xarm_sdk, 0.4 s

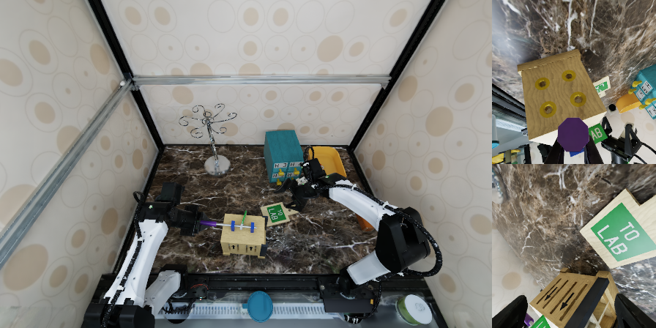R 303 -87 140, 16 62 -76, -50 -61 -61, 80. L 178 209 172, 23 -55 -80, 94 -8 33, 17. Camera -137 68 883, 65 0 -76, 0 -100 1
right.set_servo_cartesian([303.3, -87.0, 140.3, -141.4, 12.3, -29.6])
right.set_gripper_position(727)
left.set_servo_cartesian([178.4, 208.8, 172.1, 157.4, 30.0, 73.2])
left.set_gripper_position(157)

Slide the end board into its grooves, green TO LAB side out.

right.set_servo_cartesian([305.6, -129.5, 107.4, -160.5, 18.6, -50.2])
right.set_gripper_position(728)
left.set_servo_cartesian([178.2, 208.7, 172.1, 157.4, 30.1, 73.3])
left.set_gripper_position(0)
